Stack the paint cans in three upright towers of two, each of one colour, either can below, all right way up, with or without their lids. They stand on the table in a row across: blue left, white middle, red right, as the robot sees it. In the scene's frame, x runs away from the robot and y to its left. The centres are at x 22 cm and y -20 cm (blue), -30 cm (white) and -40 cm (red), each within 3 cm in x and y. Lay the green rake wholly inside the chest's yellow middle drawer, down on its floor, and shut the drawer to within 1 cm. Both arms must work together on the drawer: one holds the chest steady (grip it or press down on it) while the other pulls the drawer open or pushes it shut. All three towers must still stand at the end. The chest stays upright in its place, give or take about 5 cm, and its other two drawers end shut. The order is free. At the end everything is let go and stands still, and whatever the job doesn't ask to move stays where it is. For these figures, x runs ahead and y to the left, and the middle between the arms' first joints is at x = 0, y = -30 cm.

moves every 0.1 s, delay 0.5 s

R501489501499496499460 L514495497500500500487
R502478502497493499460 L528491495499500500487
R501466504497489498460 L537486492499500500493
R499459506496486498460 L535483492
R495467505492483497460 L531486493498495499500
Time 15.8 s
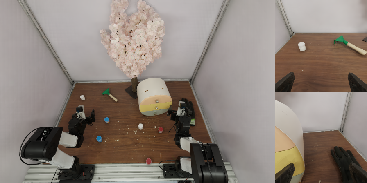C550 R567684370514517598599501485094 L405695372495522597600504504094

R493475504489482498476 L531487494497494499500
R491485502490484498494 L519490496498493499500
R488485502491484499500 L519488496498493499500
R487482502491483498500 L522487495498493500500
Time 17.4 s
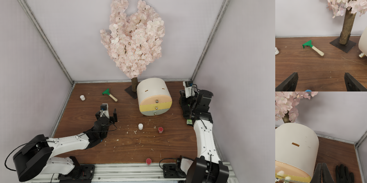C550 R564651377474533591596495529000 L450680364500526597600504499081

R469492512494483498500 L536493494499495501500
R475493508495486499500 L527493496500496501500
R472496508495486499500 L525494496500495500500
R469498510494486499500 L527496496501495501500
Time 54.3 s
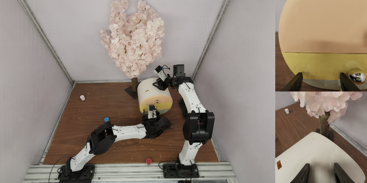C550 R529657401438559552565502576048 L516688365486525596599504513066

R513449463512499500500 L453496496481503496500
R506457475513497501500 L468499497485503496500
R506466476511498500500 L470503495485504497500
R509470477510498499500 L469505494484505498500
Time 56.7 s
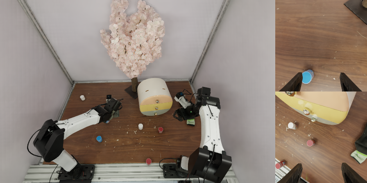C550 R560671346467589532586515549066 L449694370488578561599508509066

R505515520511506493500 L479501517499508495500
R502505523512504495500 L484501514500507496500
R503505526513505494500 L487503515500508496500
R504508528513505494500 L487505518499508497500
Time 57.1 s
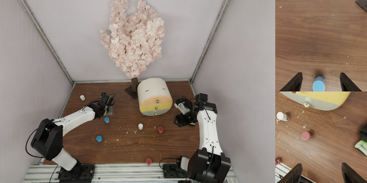C550 R563682341474593526590513542066 L438697375489581557599508509066

R503517525511506494500 L481506523499508496500
R502507528512504495500 L486501520501507496500
R503508530512505495500 L488497522502508496500
R503513531512505495500 L489496524502508496500
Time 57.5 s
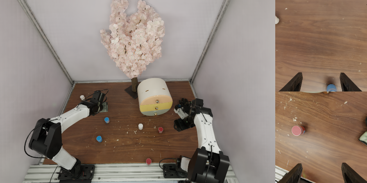C550 R564692337482596520593511535066 L428697380490582556599506508066

R503523527509507495500 L483497529502508496500
R501513530510505496500 L487498522502507496500
R501497536514503497500 L486498521502507497500
R500485540518501499500 L486498523502508497500
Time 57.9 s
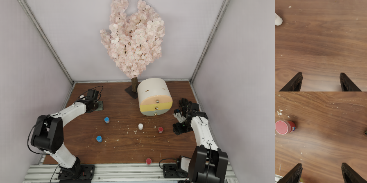C550 R566702334489598515596506529066 L418701385491585552599506508066

R498483538518499500500 L481498528502507496500
R496483535516498501500 L486499520501506497500
R495483533516498501500 L486500519500507497500
R496484531515498502500 L486500520500508497500
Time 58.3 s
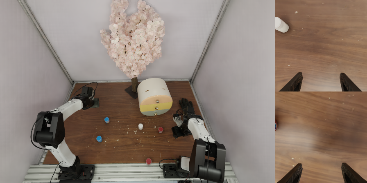C550 R567713332495600508597503523066 L409703391491586551600505508066

R497485527513499502500 L480501525500508496500
R498488521510499502500 L485501517500506497500
R498492513506499501500 L485501516499506497500
R499497506 L486501518499507497500
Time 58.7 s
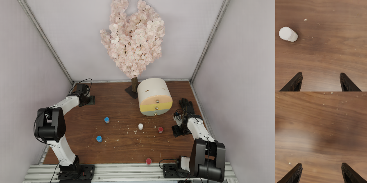C550 R567712334497599512597500522066 L400704398492586550600505509066

R499499501 L483501524500507496500
L487502517500507496500
L489503512499506496500
L495501511499507497500
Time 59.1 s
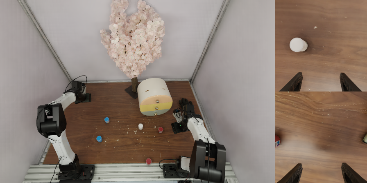C550 R567709341495597523597499523066 L390705404492587549600504509066

L498499513500507497500
L498499511500506497500
L499500508500506496500
L500499507501506496500
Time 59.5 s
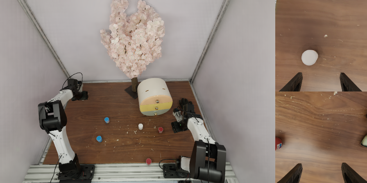C550 R566709341495597523597499523066 L382707411494588547600503508066

L502499506501506496500
L503499507501505497500
L504498508501505497500
L504499508501505497500
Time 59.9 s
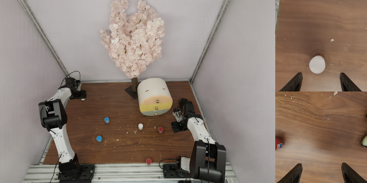C550 R566709341495597523597499523066 L378708414494588547600503506066

L505499505501505497500
L506498504501505497500
L508498503502505497500
L509497504502505497500
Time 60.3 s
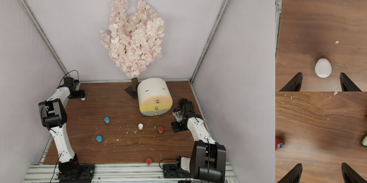C550 R566709341495597523597500523066 L375708416495589546600503506066

L509497504502505496500
L509497504502505496500
L508497503502504497500
L505498502502503498500
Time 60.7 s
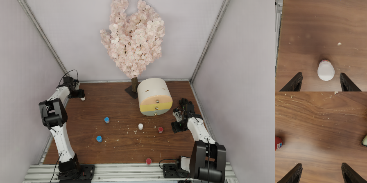C550 R566709341495597523597500523066 L374708416495589545600503506066

L503499501
L502499501
hold
hold
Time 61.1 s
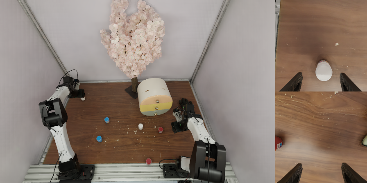C550 R566709341495597523597500523066 L376708417498589546600500503066

hold
hold
hold
L500498499
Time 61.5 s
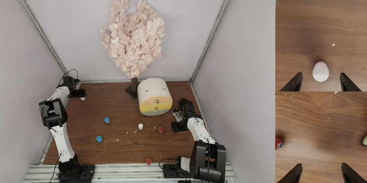C550 R566709341495597523597500523066 L377708417500588547600499501066

L499497500
L499497500
L499496500
L499496500
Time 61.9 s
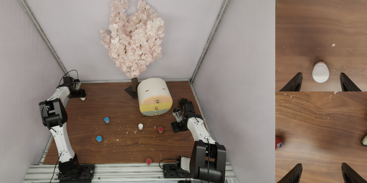C550 R566709341495597523597499523066 L377709417500588547600499501066

L499509502500499501495
L499523504500499501495
L499527504500499501493
L499528503499499501493
L500524502499499500493
L500521501498499500493
L500517500498499500493
